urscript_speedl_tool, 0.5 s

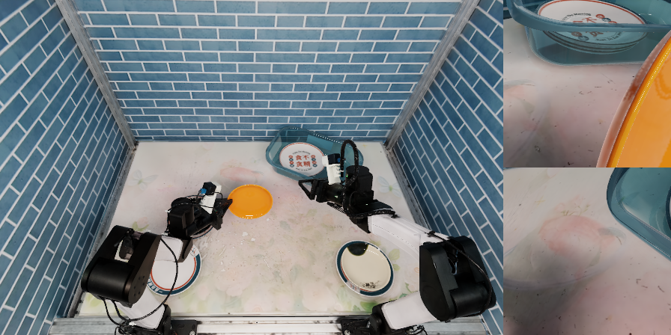R 195 720 527, -62 41 67, 77 47 42, 63. L -70 767 481, 70 21 68, 71 -17 -68, 4. Camera 890, 1 77 63, 100 -1 0

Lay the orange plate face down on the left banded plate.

speedl(in_tool([-0.055, -0.104, -0.016, 0.20, 0.37, -0.55]), a=5) # right
rq_move(29) # right
speedl(in_tool([0.000, -0.005, 0.001, -0.01, 0.10, 0.08]), a=5) # left
rq_move(255) # left
